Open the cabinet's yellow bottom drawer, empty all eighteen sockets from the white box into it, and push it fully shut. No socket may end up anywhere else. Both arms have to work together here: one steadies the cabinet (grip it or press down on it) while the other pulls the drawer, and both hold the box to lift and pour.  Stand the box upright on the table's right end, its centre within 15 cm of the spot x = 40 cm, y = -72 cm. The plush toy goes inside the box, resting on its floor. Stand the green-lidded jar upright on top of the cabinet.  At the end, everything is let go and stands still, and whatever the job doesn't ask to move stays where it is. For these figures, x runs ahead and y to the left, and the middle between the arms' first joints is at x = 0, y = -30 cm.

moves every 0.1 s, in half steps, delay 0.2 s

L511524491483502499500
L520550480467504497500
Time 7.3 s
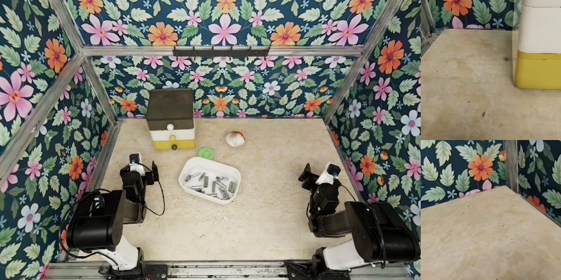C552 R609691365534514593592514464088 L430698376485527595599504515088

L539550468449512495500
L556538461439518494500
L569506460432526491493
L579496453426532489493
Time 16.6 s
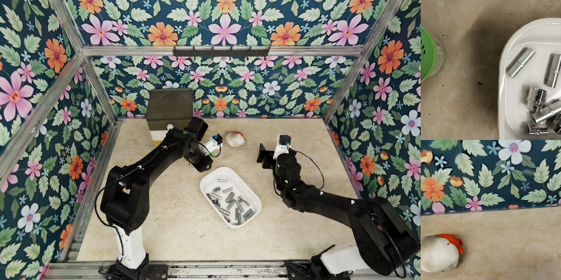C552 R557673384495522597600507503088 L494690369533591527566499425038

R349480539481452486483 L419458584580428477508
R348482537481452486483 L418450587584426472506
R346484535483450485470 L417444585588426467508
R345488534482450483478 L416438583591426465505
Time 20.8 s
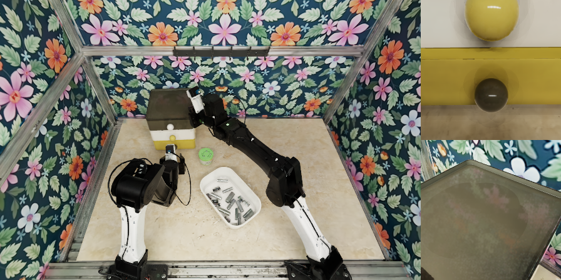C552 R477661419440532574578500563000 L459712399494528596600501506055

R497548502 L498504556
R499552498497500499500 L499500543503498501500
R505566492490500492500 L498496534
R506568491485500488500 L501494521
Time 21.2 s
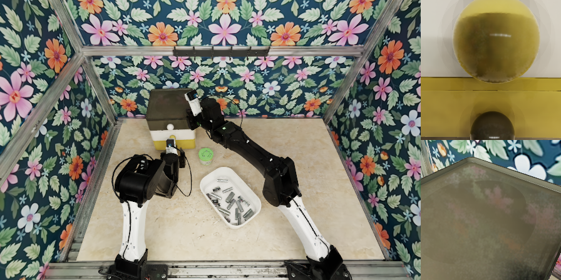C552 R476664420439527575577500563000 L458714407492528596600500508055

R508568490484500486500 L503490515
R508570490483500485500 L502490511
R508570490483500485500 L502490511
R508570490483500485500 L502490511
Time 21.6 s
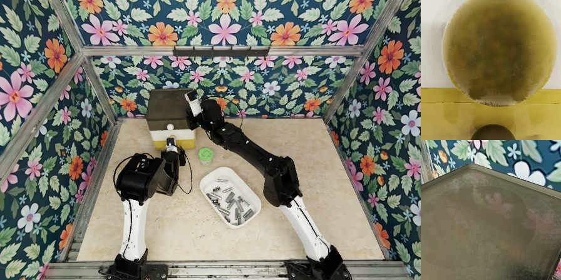C552 R476664420439525575577500563000 L458714408492528596600500508055

R508570490483500485500 L502490511
R507568488481500486500 L501490509503500501461
R508568490481500486500 L500494504503500501461
R508568490481500486500 L501498502500500500479
R508568490481500486500 L501498502500502500488
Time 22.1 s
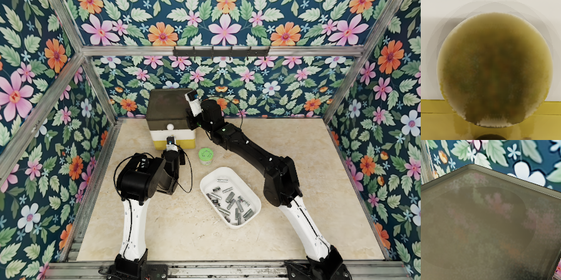C552 R476664420439525575577500563000 L458713409492527596600500509029

R508566490484500486500 L501498502500502500488
R508566490483500485500 L501498502500502500488
R508566490483500485500 L501498494
R506566491481500486500 L504498488497504499490
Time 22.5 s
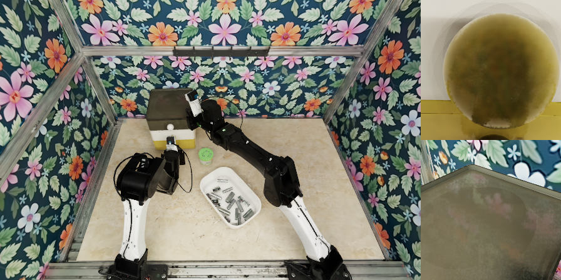C552 R476664420439525575577500563000 L458713409492527596600500509029

R506566491481500486500 L503500467494504499490
R506566491481500486500 L502502448492502498490
R506566491483500485500 L502504422487502499490
R509566492483500485500 L504504407484500498490
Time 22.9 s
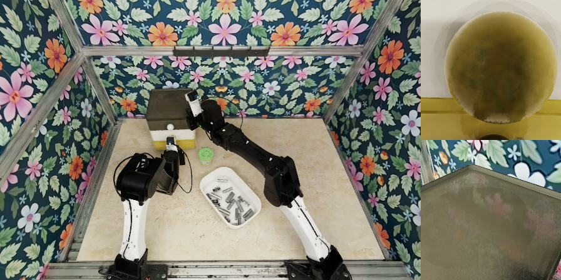C552 R476664420438525575577500564000 L458713407492527596600500508029

R509566492483500485500 L501506399482498498490
R509566492483500485500 L500508397480496499490
R509566492483502485500 L500508397480496499490
R510566493483502485500 L499510396480496499490
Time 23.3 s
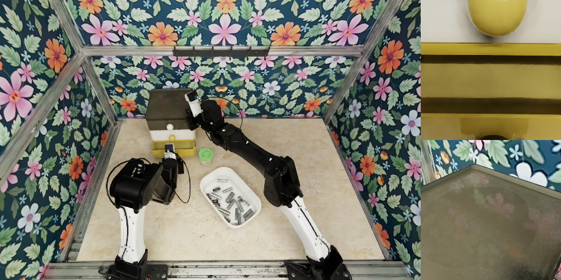C552 R475664420438525575577500564000 L458713394494534594600500507029

R510566493481500486500 L499510396480496499490
R509566492481500486500 L500508397481494500490
R509566492481500486500 L501506409484496501490
R510566493483502485500 L500502419488496500490
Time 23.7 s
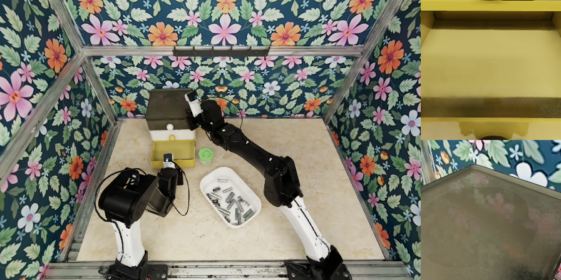C552 R475664420438525575577500564000 L459713379494542591600501506029

R510566493483502485500 L501500440494498499490
R510566493483502485500 L502498456
R509566492481500486500 L501496473
R509566492481500486500 L501496480
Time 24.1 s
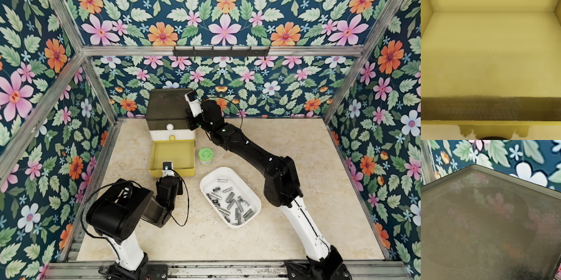C552 R475664420438525575577500564000 L460713370494545589600501506029

R509566492481500486500 L501496483
R510566493483500485500 L502496484
R510566493483502485500 L502496484500500500524
R510566493483502485500 L502496484500500500524
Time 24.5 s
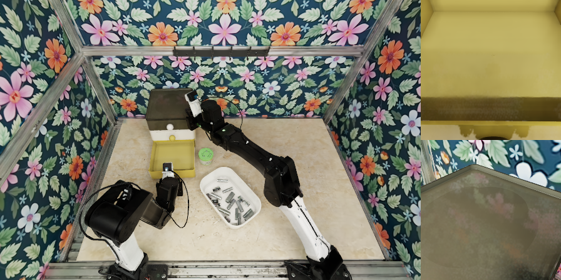C552 R475664420438525575577500564000 L460713369494545589600501507029

R510566493483502485500 L499496487500498500517
R507564493483500485500 L492498495
R507564493483500485500 L493500500
R507564493483500485500 L493500500
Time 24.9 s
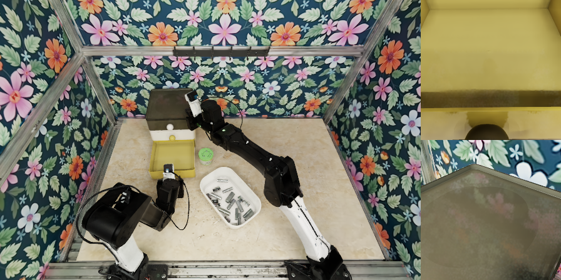C552 R475664420438525575577500564000 L461713367495546589600501505051

R507564493483500485500 L496500500
R507564493483500485500
R507564493483500485500
R507564493483500485500
